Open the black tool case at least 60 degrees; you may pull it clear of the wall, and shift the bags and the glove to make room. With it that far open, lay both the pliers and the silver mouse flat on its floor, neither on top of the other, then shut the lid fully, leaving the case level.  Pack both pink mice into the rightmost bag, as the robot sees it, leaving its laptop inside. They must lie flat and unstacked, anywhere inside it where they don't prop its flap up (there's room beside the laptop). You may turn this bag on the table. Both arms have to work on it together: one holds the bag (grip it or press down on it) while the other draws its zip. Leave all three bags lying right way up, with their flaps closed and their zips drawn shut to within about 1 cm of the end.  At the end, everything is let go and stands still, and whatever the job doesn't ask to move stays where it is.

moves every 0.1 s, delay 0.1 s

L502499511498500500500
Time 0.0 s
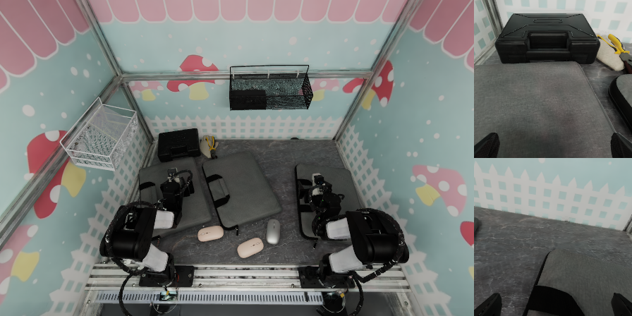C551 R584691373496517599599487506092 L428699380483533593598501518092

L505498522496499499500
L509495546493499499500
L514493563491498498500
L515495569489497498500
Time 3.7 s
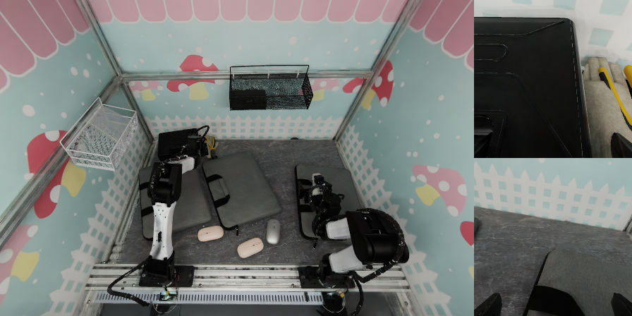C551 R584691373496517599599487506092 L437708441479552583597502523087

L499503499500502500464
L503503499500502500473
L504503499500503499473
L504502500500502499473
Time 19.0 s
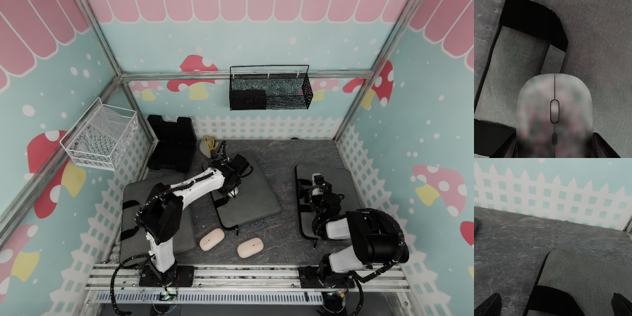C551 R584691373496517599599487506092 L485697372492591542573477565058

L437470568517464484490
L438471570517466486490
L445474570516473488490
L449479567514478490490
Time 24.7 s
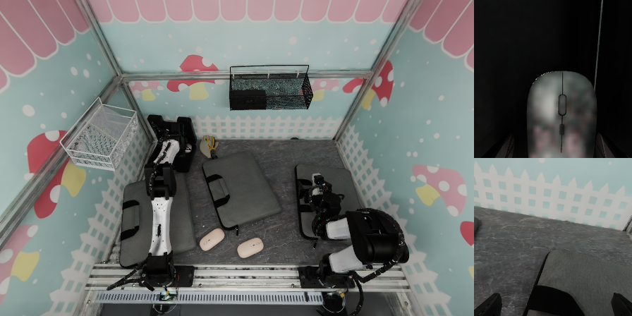C551 R584691373496517599599487506092 L418711441481582553511448585067

L514432461501513511492
L531443468501524519492
L547465478499533527489
L557483486497539531493
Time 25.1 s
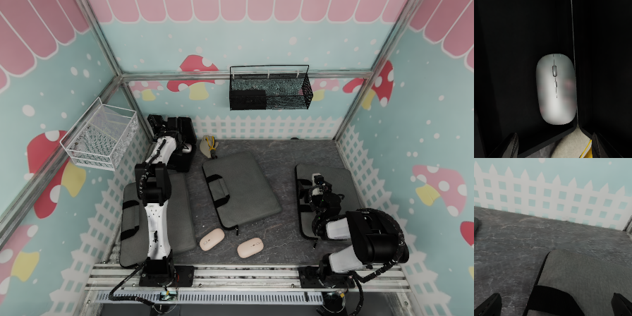C551 R584691373496517599599487506092 L422695430479580556526449582058

L556493495497540533491
L550493502498540534494
L543493515500539533495
L540499525500538533500
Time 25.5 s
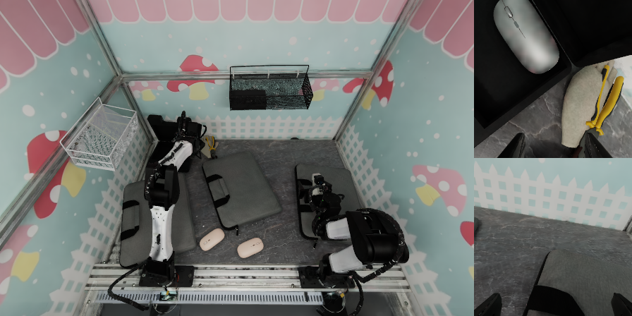C551 R584691373496517599599487506092 L443697428481578560569467564048

L537512534499535531500
L535523539498532529500
L525522531497525524500
L517514523498520519500
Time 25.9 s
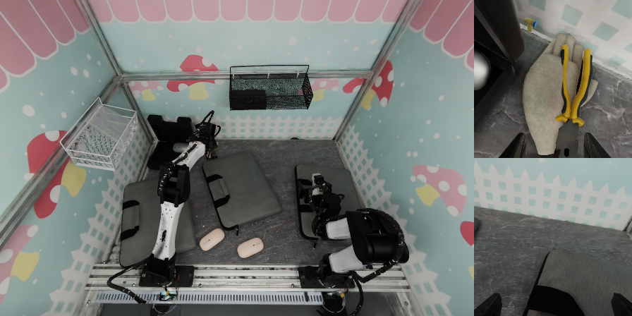C551 R584691373496517599599487506092 L457702438483573566593489535047

L506502511499512513500
L500494505500507508500
L497492502500504505500
L498493501500502503500
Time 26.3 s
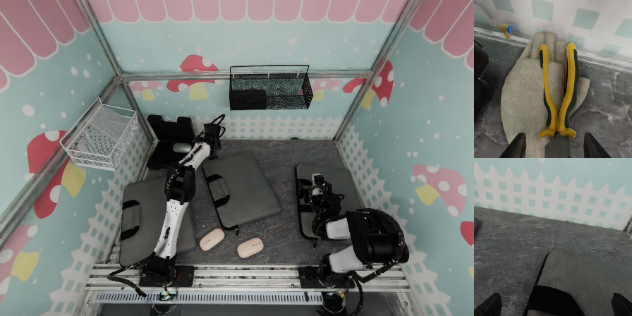C551 R584691373496517599599487506092 L460706441484572568597501523047

L498493501
L498494501
L498495501
L499498500
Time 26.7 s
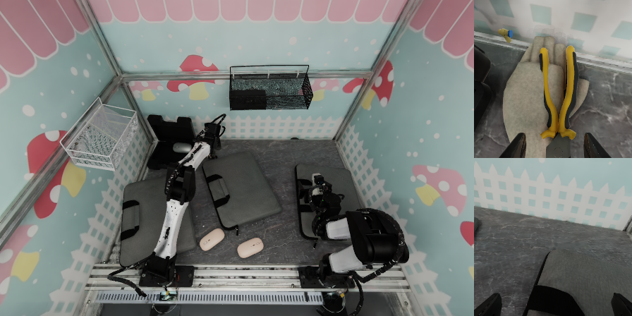C551 R584691373496517599599487506092 L460704442483571568598502522047

hold
L499501499
L499501500
hold
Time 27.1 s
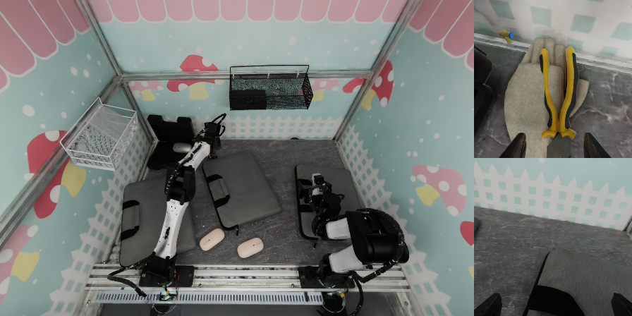C551 R584691373496517599599487506092 L460704442483571568598503521047

hold
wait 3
L501511502499500499500
L502521504497500499500
L503533506496499499500
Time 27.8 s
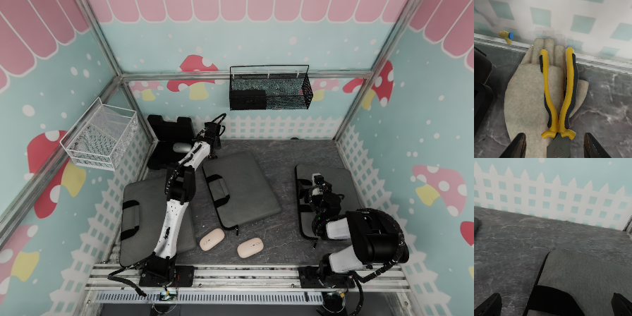C551 R584691373496517599599487506092 L460704442483571568598503521047

L504541506494499499500
L502538505495499499500
L501531506496499498500
L500521506498500498500
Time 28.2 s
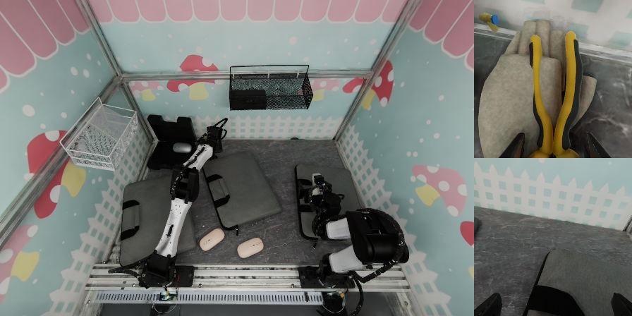C551 R584691373496517599599487506092 L461718445482575564598505521047

L500514507
L500508504
L499508501
L499508499498500498500
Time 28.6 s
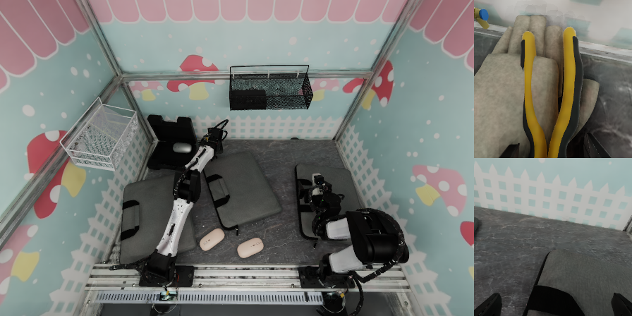C551 R584691373496517599599487506092 L462719447482573566598504522047

L499508498497500498500
L499508498497500498500
L499508497498500498500
L499508496498500498485
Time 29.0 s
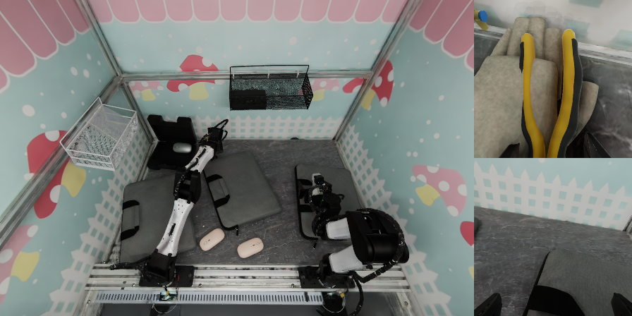C551 R584691373496517599599487506092 L462719448483574566598504521047

L499508496498500498485
L498509495497500499477
L497509493496500500485
L498508493495500500489
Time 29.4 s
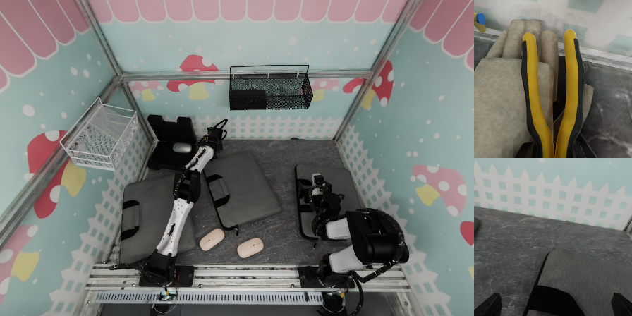C551 R584691373496517599599487506092 L462719449484572567598502522030

L498508493495500501489
L498497493496500499482
L499487494497500497483
L499470495499500493477
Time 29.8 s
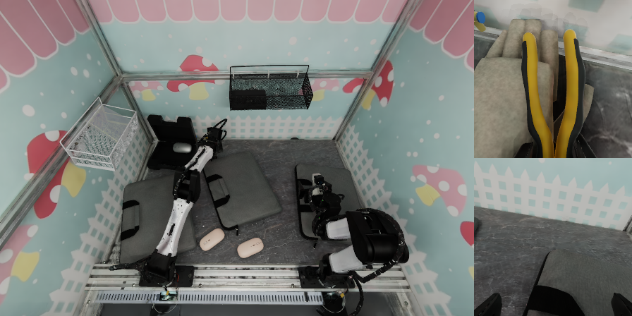C551 R584691373496517599599487506092 L462719448485573567598501521030

L499453495500500490477
L501437497503499484471
L504423501507499480471
L507418506511499480471
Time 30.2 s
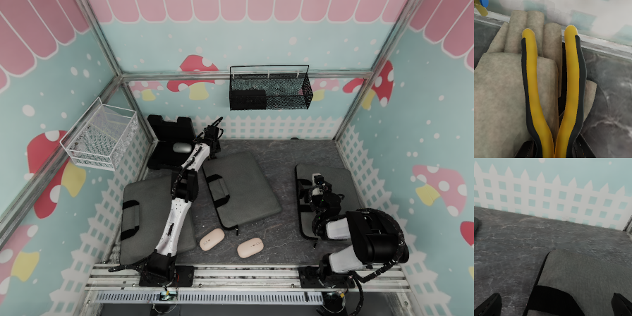C551 R584691373496517599599487506092 L460717445491580560597494522029

L509413511515500481490
L511417517518500486490
L512420520520501491490
L512421520521499495490
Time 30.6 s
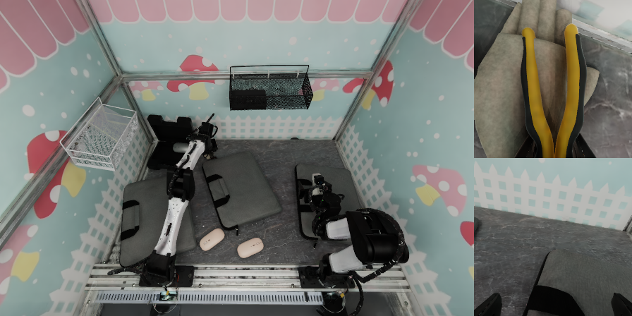C551 R584691373496517599599487506092 L459714441500584553595483526029

L511422517522498497490
L510420509522494499490
L508419503522491501490
L509416493523485504490
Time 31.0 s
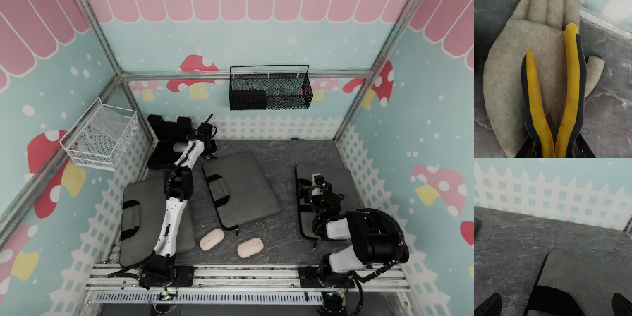C551 R584691373496517599599487506092 L458713436499586550594484530029

L510415486525480506490
L507414474525474509490
L503413469525469511490
L480420480526462510490
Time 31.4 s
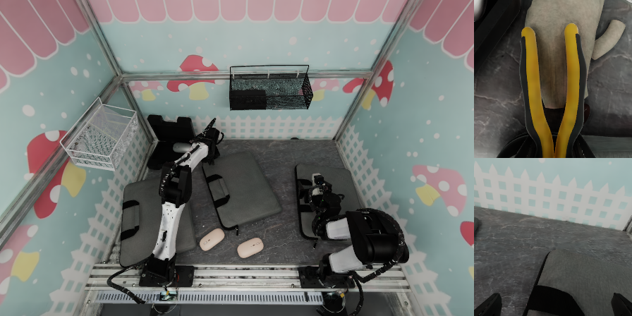C551 R584691373496517599599487506092 L460708420482586547589494544029

L457432488525457508490
L435449506523459505490
L421461518522462503490
L418466529522466501490
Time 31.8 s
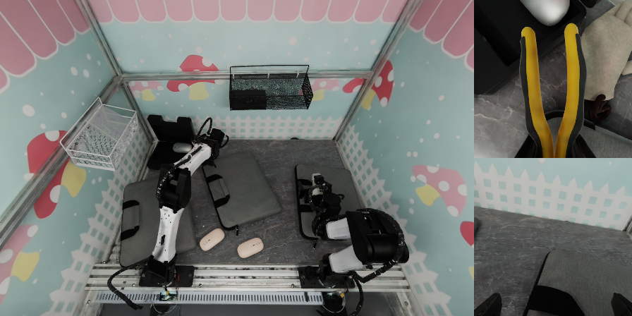C551 R584691373496517599599487506092 L447701413458580542567496574029

L422471535521469501490
L432477539520473501490
L438481540519477502490
L446484537516483503490
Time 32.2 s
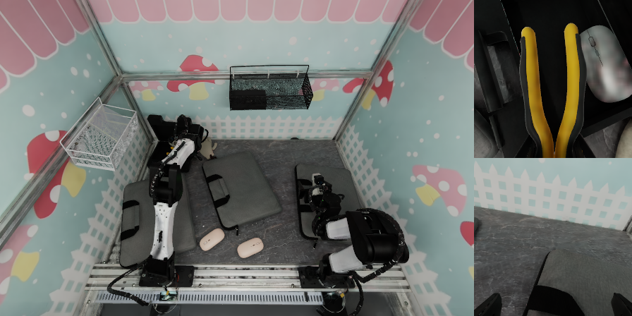C551 R584691373496517599599487506092 L425702419449579535544489589029

L451484537515488504490
L462481534514493505490
L473478531514497506490
L486473527513500506490
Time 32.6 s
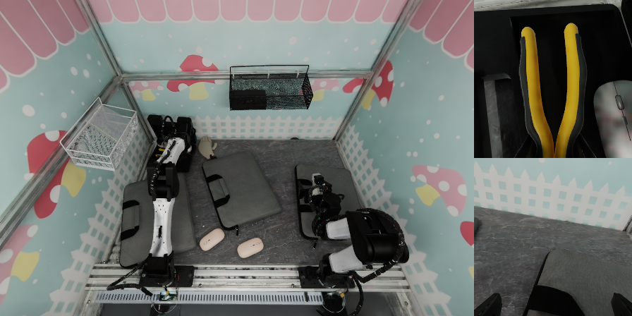C551 R584691373496517599599487506092 L410708424446579529531487594029

L495468526513501506490
L499464527514501506490
L500464526514501505490
L500466523513501505490
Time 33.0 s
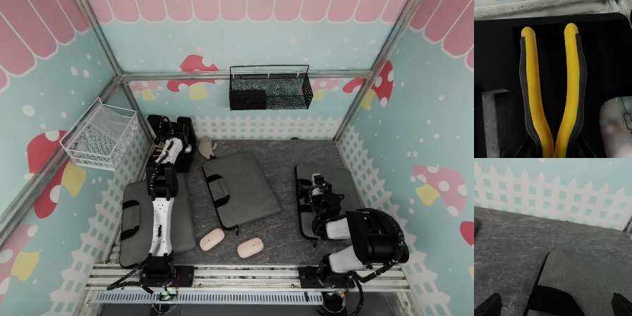C551 R584691373496517599599487506092 L407709425445579528530487594029

L500468521512501505490
L500471519511501505490
L500477516510500505490
L500484510507500504490
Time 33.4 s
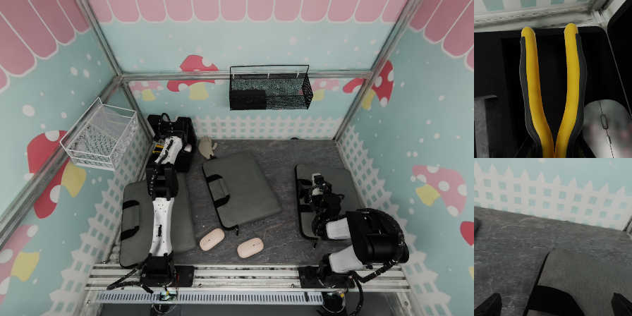C551 R584691373496517599599487506092 L407705429444576534531482593029

L499489506505500503490
L498492502503500501490
L497494500
L498496497
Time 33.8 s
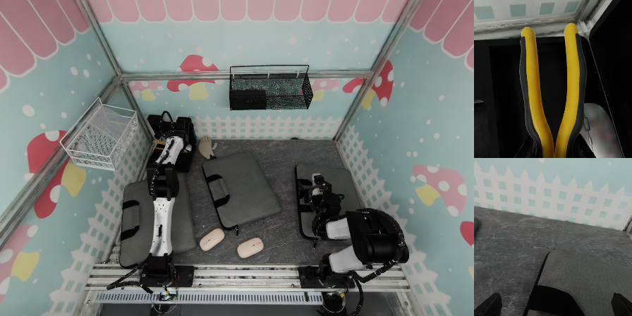C551 R584691373496517599599487506092 L407702432442572538533478592029

L499496497
L499496497
L500493498
L500493499
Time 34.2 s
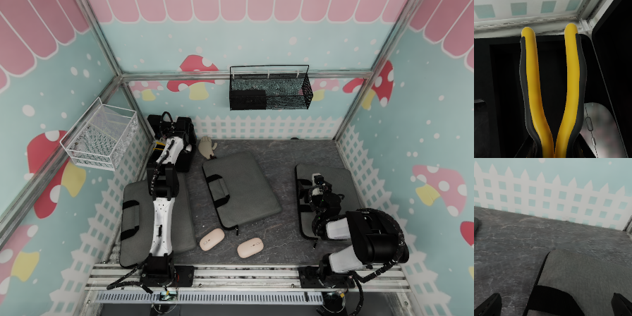C551 R584691373496517599599487506092 L407703431442573537533479592029

L501493500
L500496500
hold
hold
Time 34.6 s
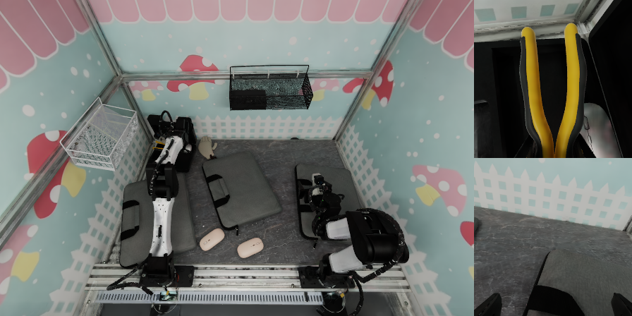C551 R584691373496517599599487506092 L407701431442572538533478592029

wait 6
R501500499497501500500 L501510500498501500490
R502500498493502501500 L501519501497503501490
R503500497488503502492 L501530501496504501490
R504500498484504502492 L501539502495505502490
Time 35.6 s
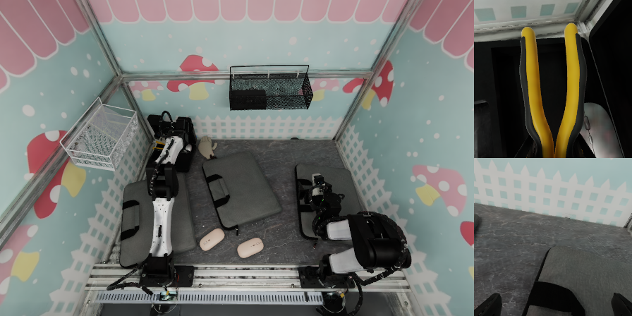C551 R584690372496520598599487506089 L407704430442573537534480592029

R506506497479506503489 L501535504497504501490
R508515494474507504493 L501530507499504501490
R508521490469508504489 L501529506
R508522488466508505492 L501531504
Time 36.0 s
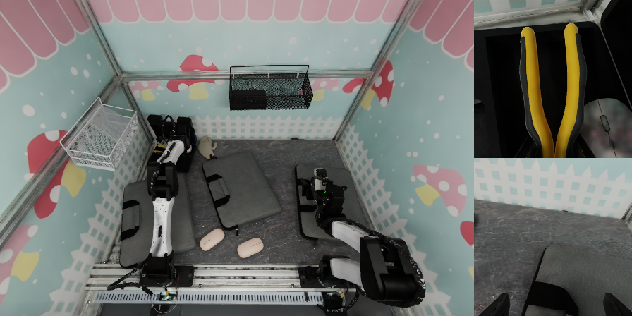C551 R585687373499532595599490504077 L407709430442573537537483591029

R509521485464509505487 L501527503
R509520482462510505491 L501522503
R510522478460511505487 L501520503499501499514
R511525476457511505491 L501521502498501499510
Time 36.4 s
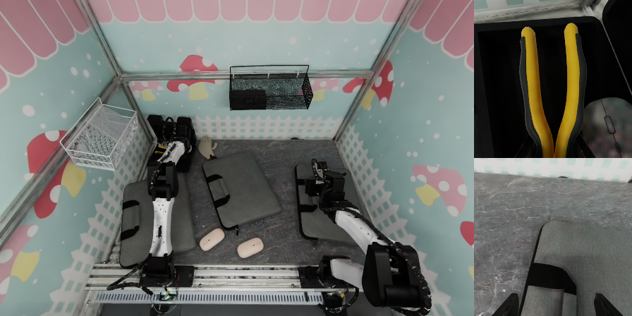C551 R587688373503558582600495500061 L407711431442572538538482591029

R512529472456511505487 L502521501498501499509
R513529469456511505491 L502523499496501499500
R512526468461510504491 L503514496495501499500
R510522469467509503495 L505504494495500499500
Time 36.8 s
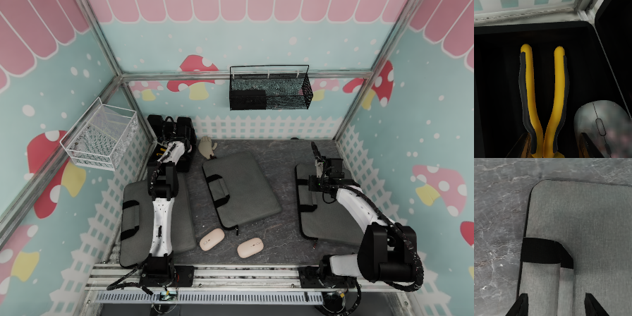C551 R590694370505586551600500492044 L407711432442571540538480590039

R506516473477506502500 L507487492495502499500
R505509479485505501500 L509470492497504500500
R504504486491504500500 L512463492499513503508
R504500492495503500500 L516456492501521505508
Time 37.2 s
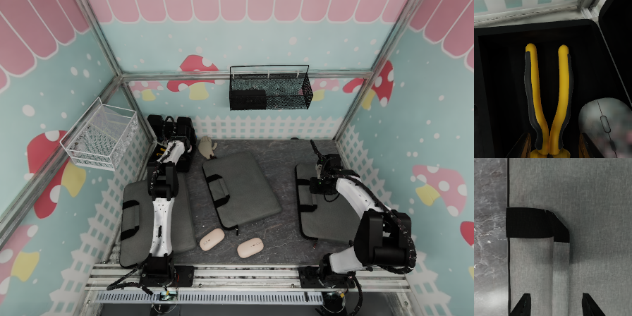C551 R590698365504593536599500489042 L407710431442572538539484590040

R504499495496503500500 L519451494504531507514
R504499496497502499500 L521449503508538508510
R503500497497502499500 L523452507509544509516
R502501498 L525454509510549511511
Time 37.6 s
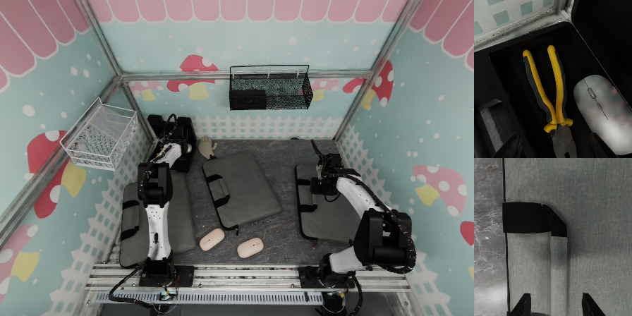C551 R591697363505594534599500487042 L411699425450570552563488577058

R501501498 L527454509510552512517
L525452508511553512512
L525449507512554512517
L528449505512554512511
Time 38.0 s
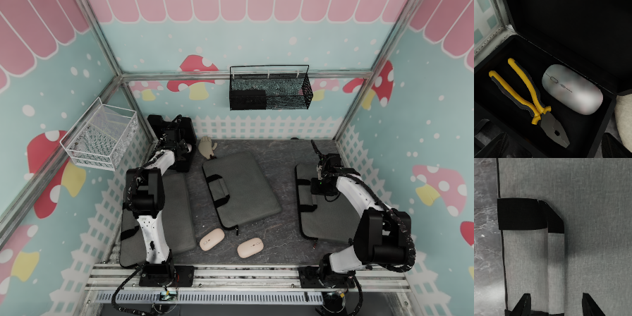C551 R591698363505595532599499486042 L417690424474564573592492539079

L527458503510547511510
L526467501508539509505
L522478500506527505500
L517483500505517502500
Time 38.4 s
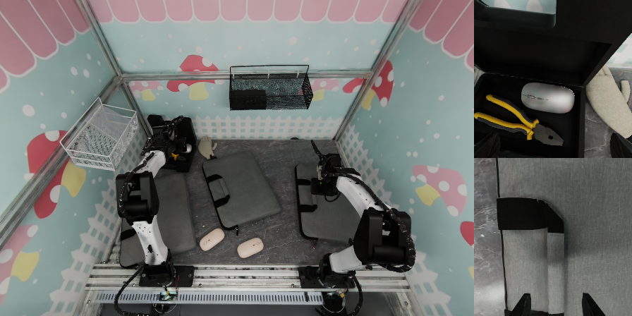C551 R591698363506595532599499486042 L421681425502557582600501497091

L512484500504510500500
L508484500504506499500
L506484500504505498500
L505484500504504498500
